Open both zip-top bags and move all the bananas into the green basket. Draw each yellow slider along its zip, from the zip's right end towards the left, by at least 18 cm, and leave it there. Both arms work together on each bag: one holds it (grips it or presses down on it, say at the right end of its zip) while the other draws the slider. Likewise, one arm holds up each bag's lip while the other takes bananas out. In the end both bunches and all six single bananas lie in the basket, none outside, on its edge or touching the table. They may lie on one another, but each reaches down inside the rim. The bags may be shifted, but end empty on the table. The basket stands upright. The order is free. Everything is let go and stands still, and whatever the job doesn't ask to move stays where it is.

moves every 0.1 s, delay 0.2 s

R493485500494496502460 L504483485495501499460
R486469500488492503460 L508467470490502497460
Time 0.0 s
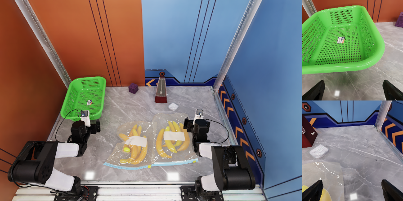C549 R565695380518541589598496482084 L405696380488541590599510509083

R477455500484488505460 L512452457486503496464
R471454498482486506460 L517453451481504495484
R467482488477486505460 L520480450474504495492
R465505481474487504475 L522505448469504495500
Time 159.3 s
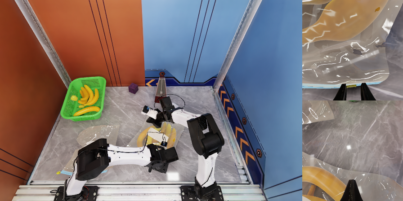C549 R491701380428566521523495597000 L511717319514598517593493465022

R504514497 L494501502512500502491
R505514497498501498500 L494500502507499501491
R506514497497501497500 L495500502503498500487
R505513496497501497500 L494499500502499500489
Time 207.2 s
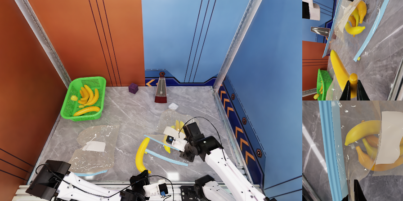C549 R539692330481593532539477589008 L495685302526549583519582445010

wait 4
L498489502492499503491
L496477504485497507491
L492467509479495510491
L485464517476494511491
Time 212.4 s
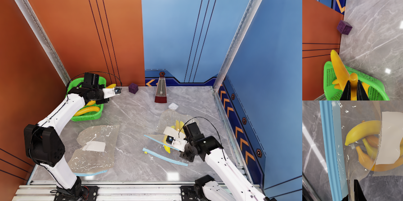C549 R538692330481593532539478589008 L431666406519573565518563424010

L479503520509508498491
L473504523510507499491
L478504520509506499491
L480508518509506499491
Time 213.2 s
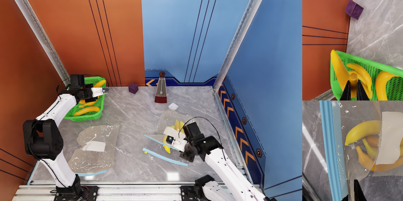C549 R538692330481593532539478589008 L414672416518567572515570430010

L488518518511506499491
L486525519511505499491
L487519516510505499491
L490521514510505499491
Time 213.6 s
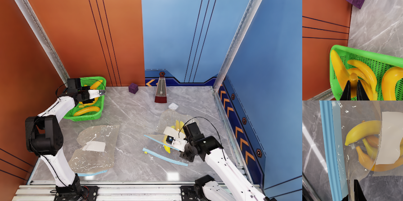C549 R538692330481593532539478589008 L407681420517565575514573433010

L494521513511505500491
L498516511510505499491
L499517508508505499491
L499514507508504499491
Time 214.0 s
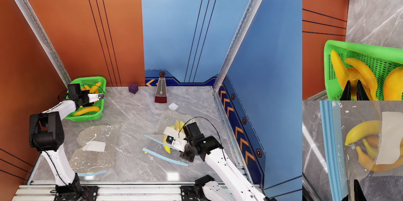C549 R538692330481593532539478589008 L403692422516562577513576436010

L500506506508504499491
L501501504506504498491
L501496503506504498515
L501494503505504498515
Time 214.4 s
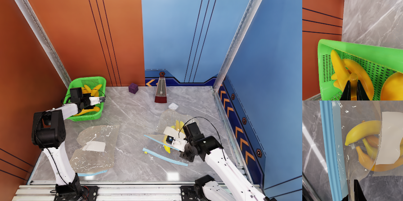C549 R538692330481593531539478589008 L402697423515561578512577437010

L501495502505504498512
L502497500504504498500
L502499500503504498500
L502499499501503499500
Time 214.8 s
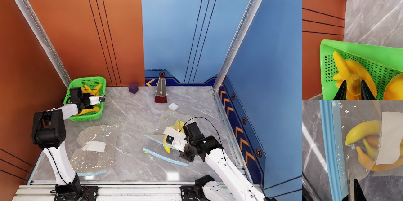C549 R538692330481593531539478589008 L402695424517558580512579440023

L499491496
L495484491
L491474488501500500500
L489463486
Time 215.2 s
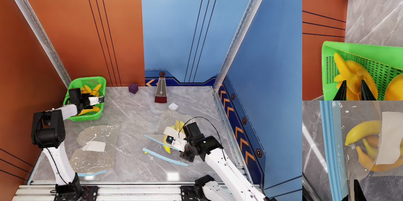C549 R538692330481593531539478589008 L402695424519557580511580440023

L489450487
L490443487
L493454491
L496453490
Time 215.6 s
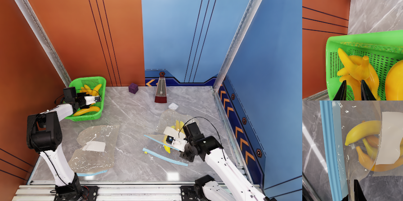C549 R538692330481593531539478589008 L398687420519557580512580441023

L498454488501500500500
L498453486
L498457489
L502461488
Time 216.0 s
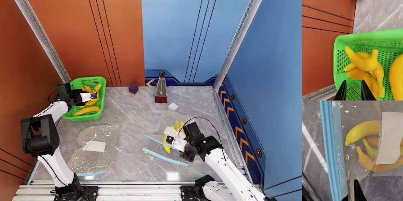C549 R538692330481593531539478589008 L396676418519557580512580441023

L505467487500499501500
L507470486
L507470488
L505470490
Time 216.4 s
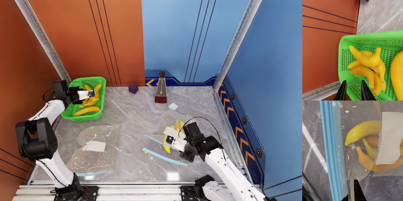C549 R538692330481593531539478589008 L397672415520557580512579440023

L504471491501499501500
L505472492
L506472492
L506471492
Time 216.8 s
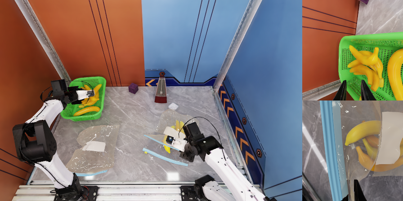C549 R538692330481593531539478589008 L397669413520558579512578439023

L506473493
L505475495
L505477496
L504478497
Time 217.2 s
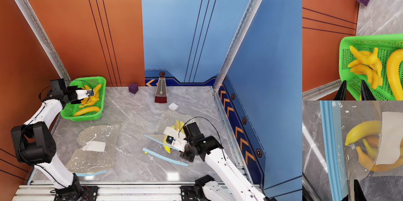C549 R538692330481593531539478589008 L398667412520558579512578439023

L504478497
L504478497503499501500
L503480498503499501500
L501487498
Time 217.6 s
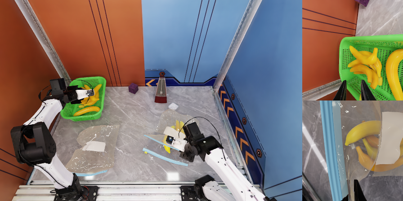C549 R538692330481593531539478589008 L399664411520557580511579440023

L499497499
L499504500
L500505500
L500504501
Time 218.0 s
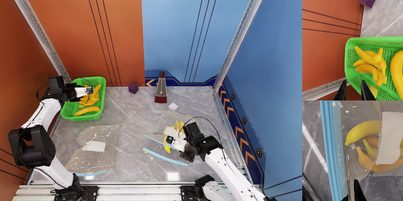C549 R538692330481593531539478589008 L399661411519556581512580441023

L500503501
L500503501
L500503501
L500503501
L500503501
L500503501
L514501496499502501522
L528499491499504502522
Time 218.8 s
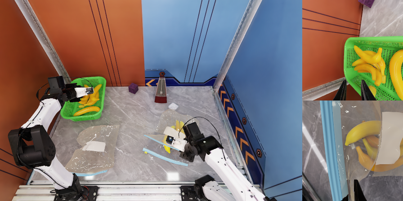C549 R538692330481593531539478589008 L399661411518556581512580441023

L540498486499506503511
L532497485499504503500
L529494481500503503500
L528494480500502504500
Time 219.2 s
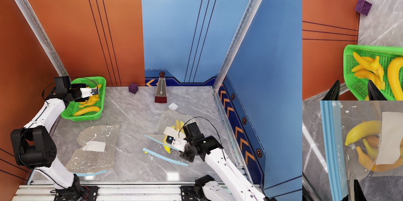C549 R538692330481593531539478589008 L411661409523557579505580440044

L534496478500503504500
L528497481500503503500
L526498481500502503500
L526499480500502503500
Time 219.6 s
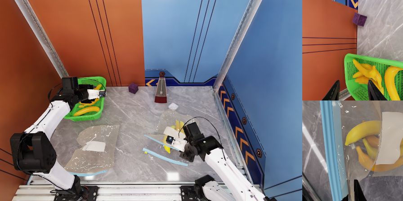C549 R538692330481593531539478589008 L422658405526557578500581441044

L531498477500503504500
L526498480500502503500
L524497479500502503500
L524499478500502504500
